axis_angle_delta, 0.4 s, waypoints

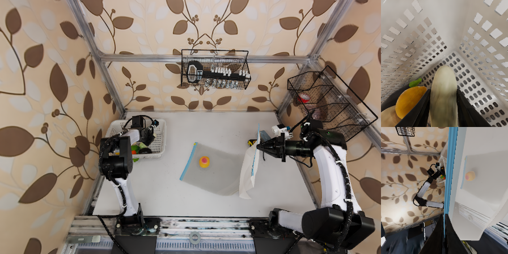R 238 -210 323, 30 86 -41, -15 -38 -91, 3. L 471 325 47, 50 -10 -86, -56 -79 -23, 44. Camera -123 62 889, 63 1 -78, 1 -100 0

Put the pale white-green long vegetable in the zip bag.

right position: 0.0 0.0 0.0; rotation: 0.64 0.59 0.49 0.1; gripper: 0.0
left position: -4.1 -2.5 10.5; rotation: -0.05 -0.42 -0.90 2.0; gripper: 4.0
